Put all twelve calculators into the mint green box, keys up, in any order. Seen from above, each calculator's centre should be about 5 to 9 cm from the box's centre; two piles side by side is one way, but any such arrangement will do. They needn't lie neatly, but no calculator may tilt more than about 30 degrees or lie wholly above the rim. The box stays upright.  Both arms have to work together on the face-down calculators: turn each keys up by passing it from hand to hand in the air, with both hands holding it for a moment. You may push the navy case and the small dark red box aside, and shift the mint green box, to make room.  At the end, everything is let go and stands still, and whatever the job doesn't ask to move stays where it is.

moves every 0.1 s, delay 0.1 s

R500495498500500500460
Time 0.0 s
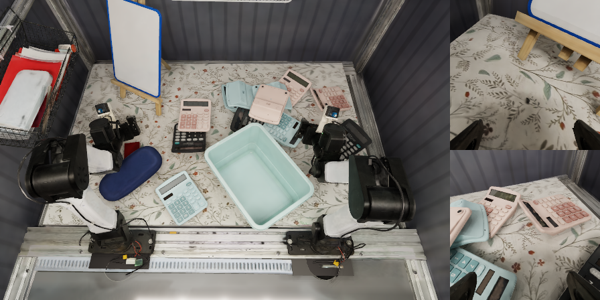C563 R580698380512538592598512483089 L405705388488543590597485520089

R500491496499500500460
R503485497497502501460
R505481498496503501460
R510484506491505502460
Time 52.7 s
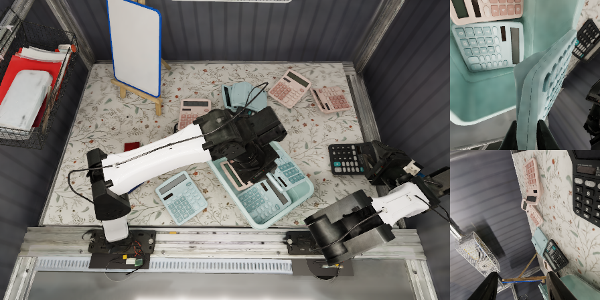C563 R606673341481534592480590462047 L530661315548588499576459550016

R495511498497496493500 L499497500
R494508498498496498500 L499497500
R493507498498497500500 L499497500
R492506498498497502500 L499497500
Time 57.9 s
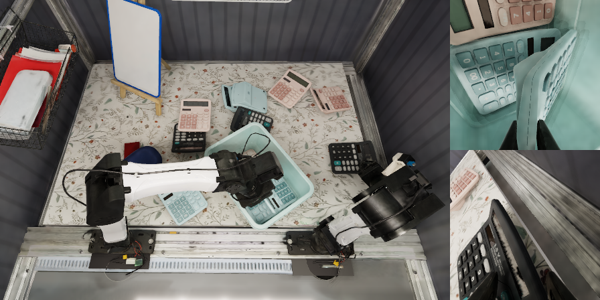C563 R622711344509558581572552455039 L530689310544590507580458542018

R507497498499503498469 L501501502501500501523
R508503494495504497476 L500500501
R509503494495504497477 L497494500
R509503494495504497477 L495488500
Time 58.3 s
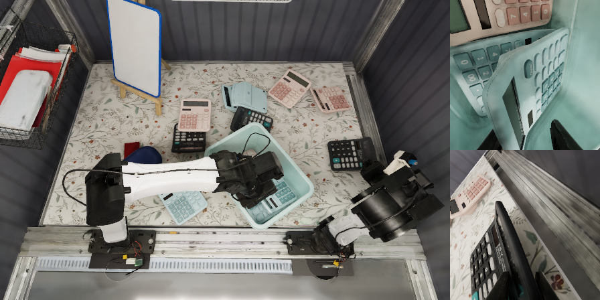C563 R622708345507554584572556458024 L531689311544589507580457542043

R509502494495504497490 L490478498
R509501494495504497490 L486467498
R509497494495504497490 L481454505
R509492495495504497490 L479446512502500499500
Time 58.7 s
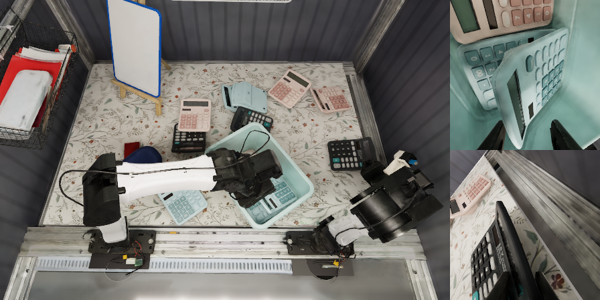C563 R622708345507554584572556458023 L528685310543590507580458542044

R510482495495504496490 L474453536504505501493
R511473496496504495490 L466467557506509503493
R511461497499503492490 L458479568510517506500
R510455498501503491481 L454484565513526508500
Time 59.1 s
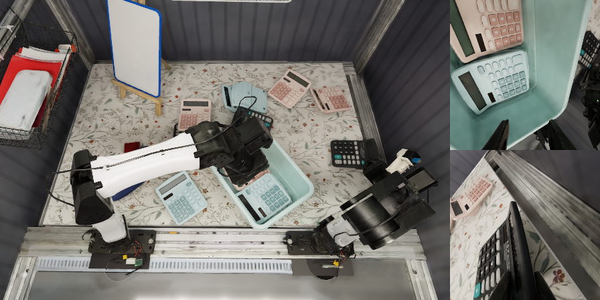C563 R622703344509556582572554456019 L523669325548587513578451540037

R506448499503502490482 L457487558516535507500
R505441500505501489484 L459490557518541506500
R488433501505499491484 L467510560516541503500
R472429501504498494484 L475526562514539500500
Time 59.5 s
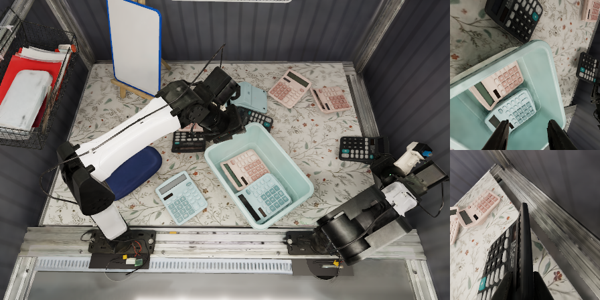C563 R623690343516554583576547455017 L508661350549585518585449512037

R452433499502497498490 L487542561510533495500
R442440496500497502490 L497548561508528489500
R437450490498498506490 L504551560506522485500
R436456486497498508490 L507555558505517483500
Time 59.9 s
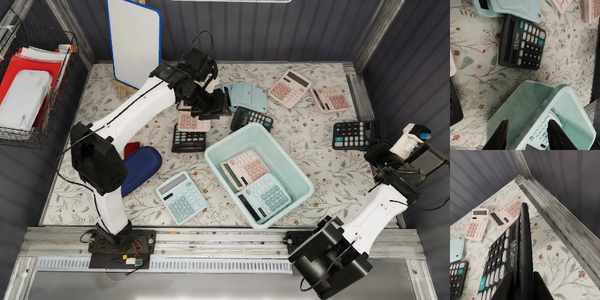C563 R607669345513550586583543463017 L500674372555583513583446487037

R436459482496498508490 L510554547503513484500
R436459481495497508490 L513549538503511485500
R436461482495494506490 L515535523502509488500
R438463484495492505490 L515525513502507491500
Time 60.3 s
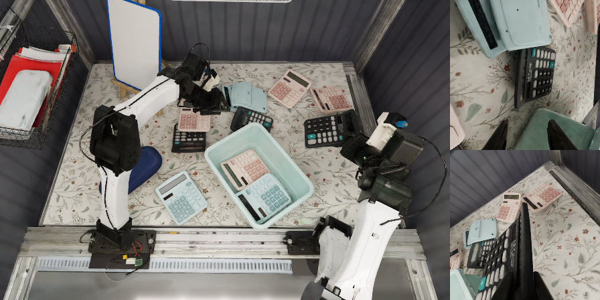C563 R582656342498553585585545474017 L501691387565575509575437480037

R439471488497488503490 L511513505501505494500
R439474494499485502490 L508507502501504495500
R439479500503481501490 L505508499499504497500
R437480503506478500490 L503510497498504497500
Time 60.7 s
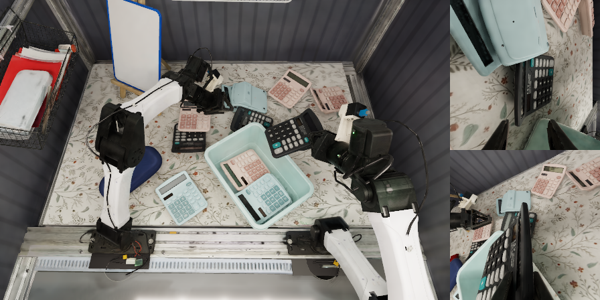C563 R555651338473559576589546496017 L503694390569572510572435477037

R435482501510476502490 L502510497497503498500
R431480500514474504490 L503510497497503498500
R440486500515478506490 L502511497497503499500
R450496500514481507490 L501509498
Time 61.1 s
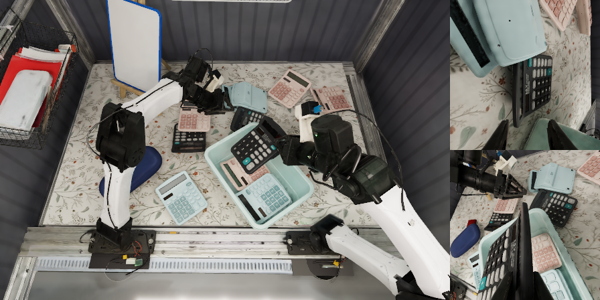C563 R533653335451561563587543525017 L504694389570571508571433476037

R469498504512489507490 L500503499
R481493506511494507490
R488483508510498508490 L499497500
R491476507510499508490 L499497501
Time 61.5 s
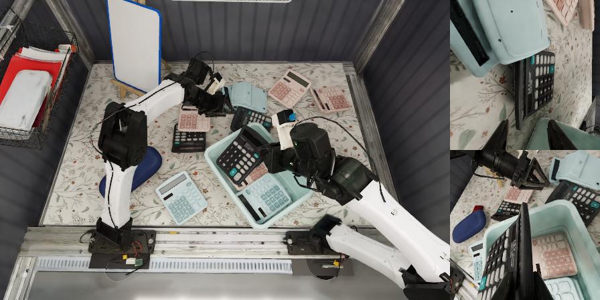C563 R525661334445561557583541537017 L505697389570571506570433476037

R493475506509499508490 L498497501
R495477506508500507490 L499497501
R496478505508500507490 L499497502
R496479505507500507490 L500496502
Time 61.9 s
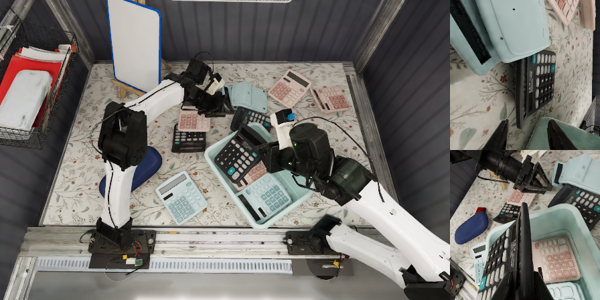C563 R524660334443558558582542538017 L504697389570571505570433476037

R497481504506500506490 L500497502
R497487503504500504490 L500497501
R498492502502500502490
R499495501
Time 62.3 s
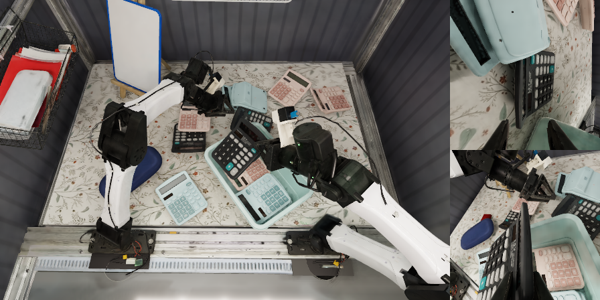C563 R523656335441553561581543541017 L504696389570571506570433476037

R500497500
R500497500
R500497500
R500497500
R500497500
R500498500
hold
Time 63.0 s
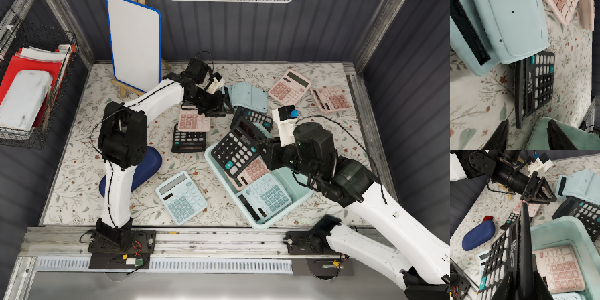C563 R523655336440551562580543541017 L504696389570571506570433476037

hold
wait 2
R502507499501501500490 L508500503502500500504
R503512499503501499490 L516501505504500500500
R504526498505502499490 L524511508504500500500
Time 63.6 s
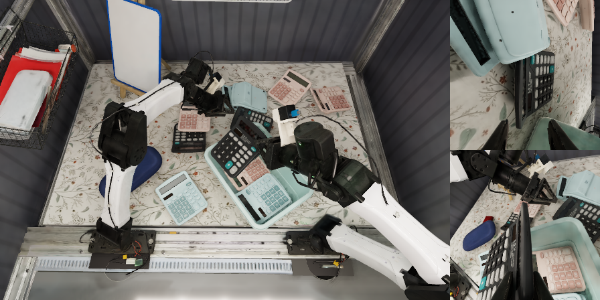C563 R523655335440551562580544541017 L504696389570571506570433476039

R505541497506502498490 L529522510
R505549499506503498490 L531533509
R505548503506504499490 L528541507
R501541508507504500490 L525537505498498501500
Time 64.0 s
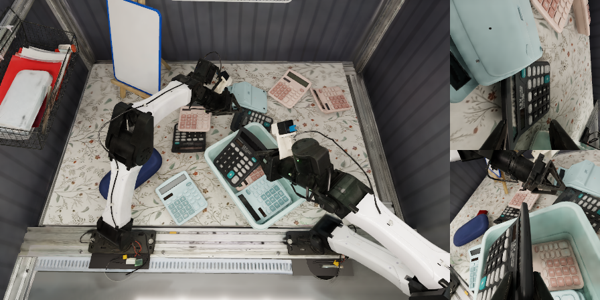C563 R524668333441551563581541543017 L512699391571570508569433472040

R498537510507503501490 L525530505
R495533512506503502490 L520522503
R494531514506502503490 L514516502
R495528512505502502490 L501516502498498501500
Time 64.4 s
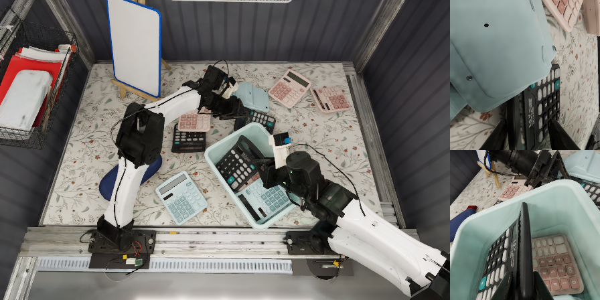C563 R524681334442549565582539542017 L517705392571570508569433473041

R497525508504502502490 L492518502496498501500
R499513504504501503490 L493518501496499501500
R501508503503501502490 L495518500496499501500
R503507501 L497518497496500501460
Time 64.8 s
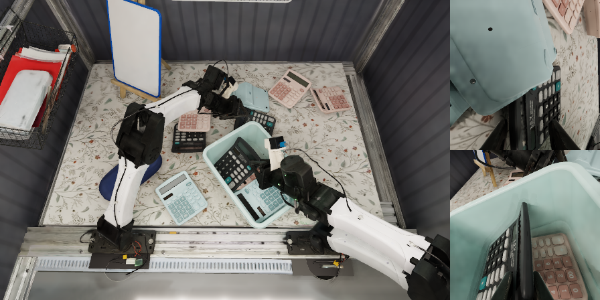C563 R522688336442547567581539543017 L517705393571570509569433473041

R502507501 L500517495496500501460
R503506500501501500529 L501516495496501501482
R503505500501501500529 L501515495497500501492
R503504500500501499523 L501514495497500501492
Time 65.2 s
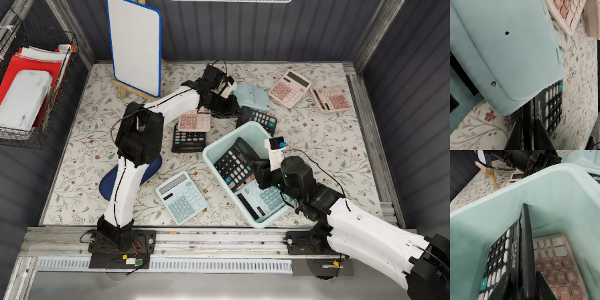C563 R522688337441545567581539544032 L516705393571570509569433474010

R503505499 L501513495497500501492
R507503495498501497500 L500509496
R509500491498501497500 L500506496499501501492
R516497484498501497500 L501498496501501500492
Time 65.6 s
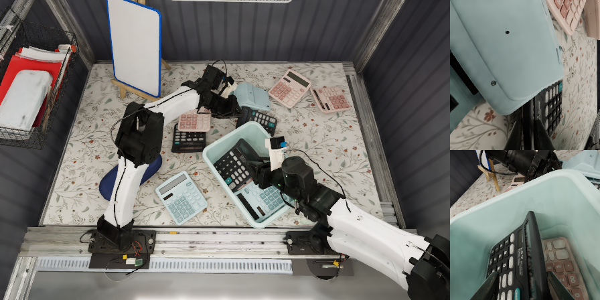C563 R522686337441543568580540544044 L516705393571569509569432475010

R521497479497501496500 L501491496502501499492
R523497479495501495500 L501482496504501498492
R521498479493501493500 L500472497506501498492
R516496487491502492500 L501462498508500497492
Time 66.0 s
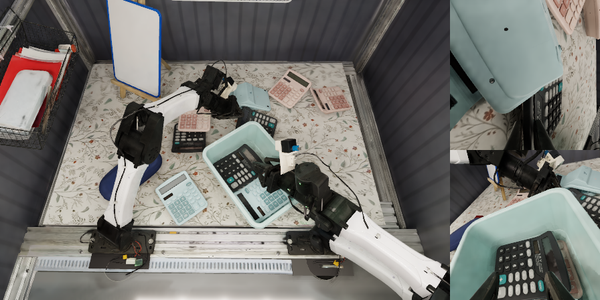C563 R526678332439536571578541547044 L516705392572569509569432475010

R512494492490503491500 L502452500511500495492
R507486505488505491500 L503444501513501494492
R503480516487508491500 L503440503514501493492
R506479537485513487492 L504438503514501492493
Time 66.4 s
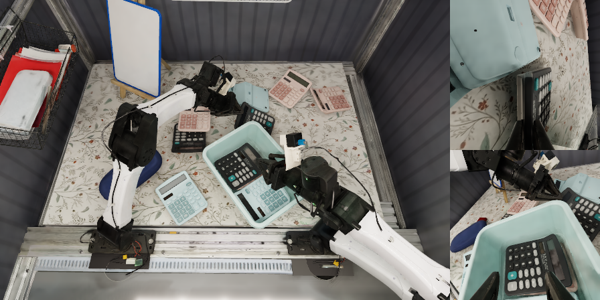C563 R527668332441540570580541545044 L515697392573567512568432472008

R511481552483517484492 L504437503514501492493
R530497558483521479495 L505434502515501492493
R544513554482521476500 L505431502516501491493
R563534541481520471500 L505425503517501491493
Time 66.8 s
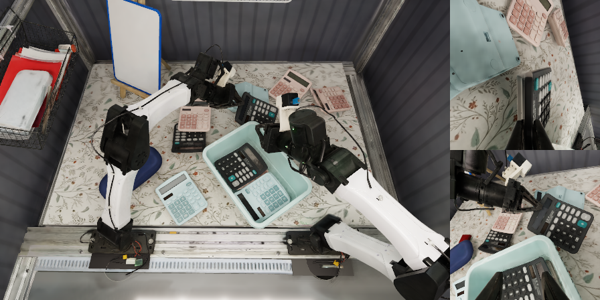C563 R529658352458554573590536525037 L515685392576563517564431466008

R573540533480518468500 L504420504518501490493
R577546525480514466500 L505414504519501490493
R579549520480511465500 L504411502519501490493
R578549519481506463500 L497413502515498491493
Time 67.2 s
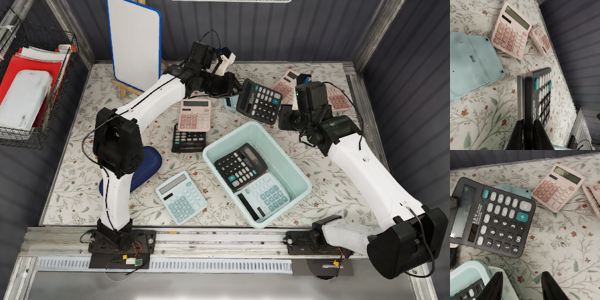C563 R549667368490572569599513501037 L516669394580556524560432459008

R576546522482502461500 L489417501510495492493
R566540534485495457500 L471432501501488493493
R558535545488489454500 L456446503494481494493
R543529559493485453500 L437462500485472494493
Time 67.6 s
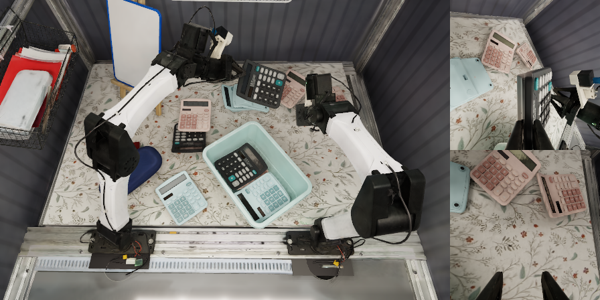C563 R571682378519580557597478498037 L513651395581550531558431458008

R534524567496483453500 L428472496480465495493
R524521563499485459500 L431483481476462497493
R518519555500488466500 L438487472474460499493
R514514536500492476500 L449491456473460504493
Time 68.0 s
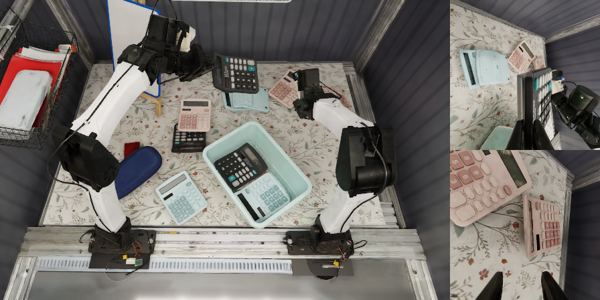C563 R580694399540570559580442516037 L491645394568557545567426494008

R512510523500496484500 L457494445472460509493
R509505509499499490500 L474498431473463516493
R508503503498501493500 L489497422476466521493
R508504498497502495500 L510499425484474521493
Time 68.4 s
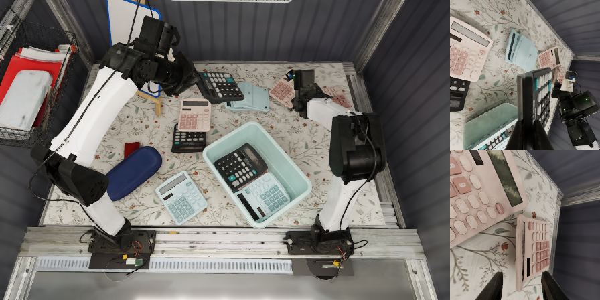C563 R582696407545562564570431519037 L482643377543577547570439536008

R507507496496502496500 L523506433489479519493
R507509494495502497500 L535520447494484516493
R507511493494502497500 L543527457498487513493
R506511493494502498500 L546529463502491509493
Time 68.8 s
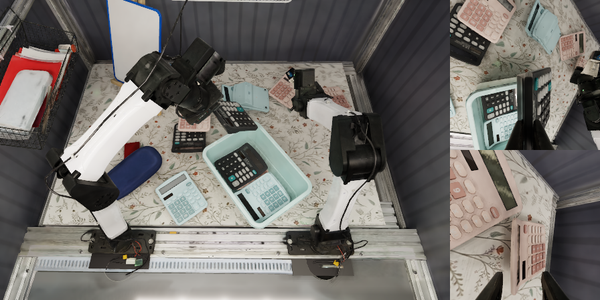C563 R582695408546560565568429517037 L495644353526587541576455548008

R504509494495502498500 L547525466505493504493
R502505495496501499500 L539524474506493501493
R501502497 L533527481506494499493
L521525494506493499493
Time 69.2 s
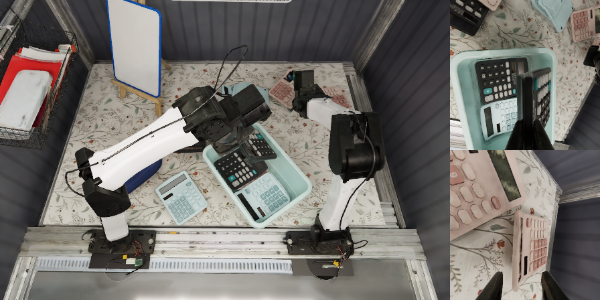C563 R583697406548562562567429520037 L510653337521589541579460547008

L513520501506494499493
L506508507506494498493
L503500508506495498493
L501496507505496498493
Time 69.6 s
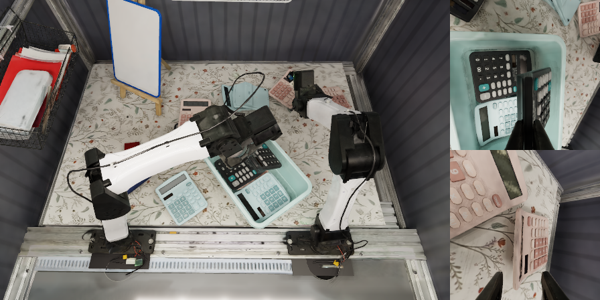C563 R584698406548563561567429520037 L514661335520589542578460549008

L499495506505496499493
L498496505505497500493
L497497505504497500493
L498497504503497500493
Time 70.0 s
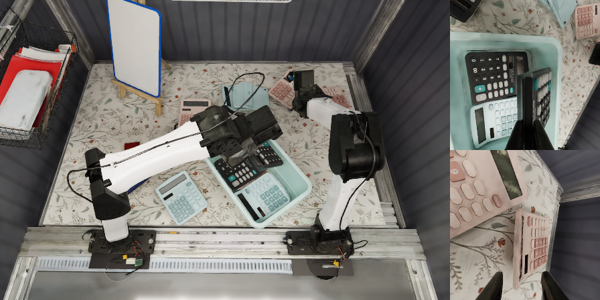C563 R584698406548563561567429520037 L514660336520588544577458549008

L498497502
L499497500
L500497499
L500498499
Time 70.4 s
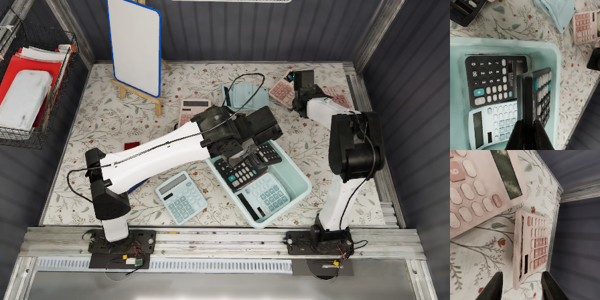C563 R584698406548563561567429520037 L514660337518587546575457550008

L500498499
L500498499
L500498499
L500498500
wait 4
R502504505 L496493500502500497493
R505508510501499502500 L492489500504500495493
R510517518 L484485500507498491493
R514526522 L479484502509496489493
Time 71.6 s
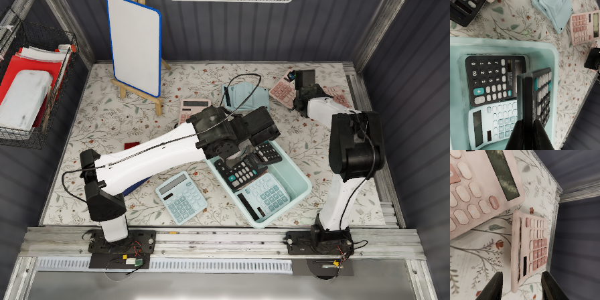C563 R585698407548563561568429519037 L512658336521585547574454549008

R514529524 L486505504508497492493
R512527523 L497525506505497494493
R510521523 L506544507503498497493
R508517522501497499500 L510551508
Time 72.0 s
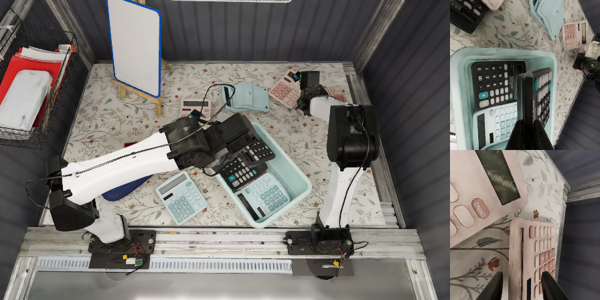C563 R591707414548564560569430518037 L506659335526581553570447548008

R504511515501497499500 L508545510502499497493
R500508508 L505536513503499495493
R497504503 L503529515503499494493
R497503501499498498500 L502525514503500495493
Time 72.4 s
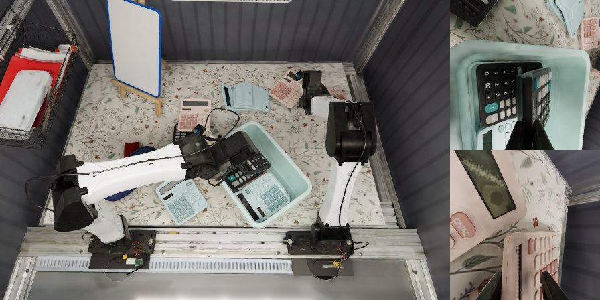C563 R593709418548563562569430517037 L505676336524582552570449549008

R497504500498498498500 L505514510503501496493
R497504500498498498500 L507506506502501496493
R497503500498499498463 L505502504501501497493
R497502500498499498463 L502503503
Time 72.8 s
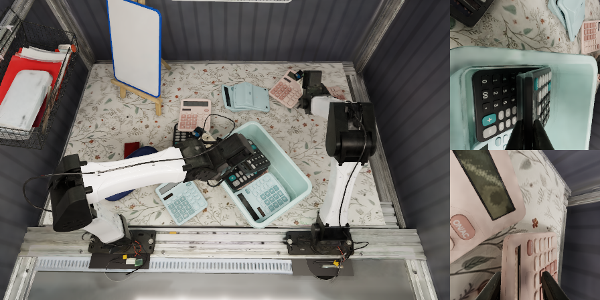C563 R593709418548562562569430517026 L506680338526580554568445548008

R498501500498499498485 L501504502500501500529
R499501499498499498485 L500503502500501500529
R499500499498499498485 L499503501500501501521
R499499500 L498503500
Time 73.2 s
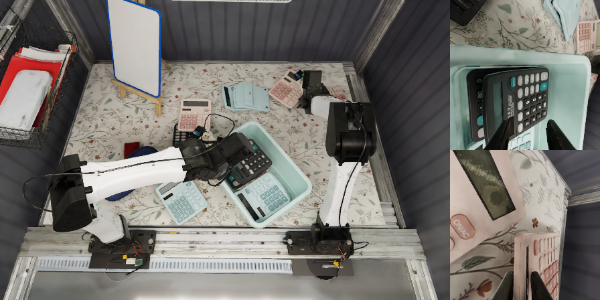C563 R593709418548563562569430517015 L507679339528578555567443548035

R500494500499499498490 L495500495498501503500
R500488500 L494495492498501503500
R499476500506499498490 L491486485498501503500
R499463500512499499490 L489477480
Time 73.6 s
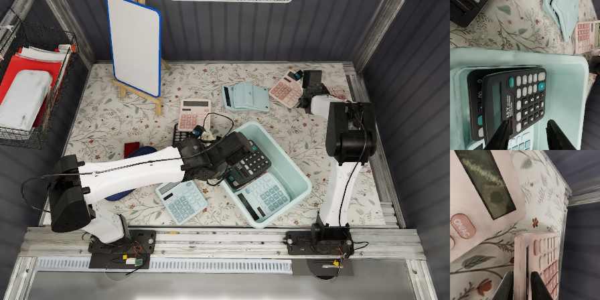C563 R593709418548563561569430518015 L506677339528579555567443548035

R499447501521499499490 L485468482501506506500
R499431504530500499490 L480463487504511512500
R498423508536500499490 L477471503509521521500
R499422509539500499490 L477480514513529529500
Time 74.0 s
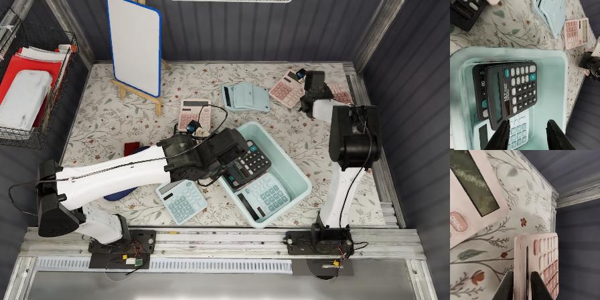C563 R593699416548552571569428506015 L503663335532576556572442538035

R496426503530500499490 L480494526516534536523
R492429497521500499490 L484499534518537538523
R478431480510501500490 L492502542519539539512
R464436463502501500490 L499503549520539539500
